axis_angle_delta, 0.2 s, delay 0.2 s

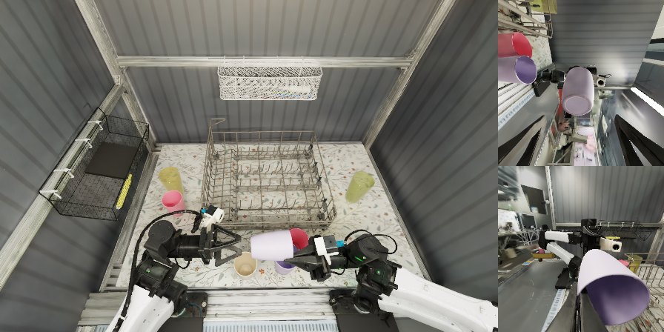R 59 -35 288, -5 99 11, 100 5 0, 5. L 94 99 292, -1 -100 0, 1 0 100, 94. Camera -118 68 884, 63 -1 -77, -2 -100 0

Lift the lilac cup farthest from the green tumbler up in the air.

right position: 0.0 -0.1 0.7; rotation: 0.89 -0.34 -0.29 1.7; gripper: 0.0
left position: 0.0 0.0 -0.1; rotation: 0.20 -0.95 0.23 0.5; gripper: 9.4
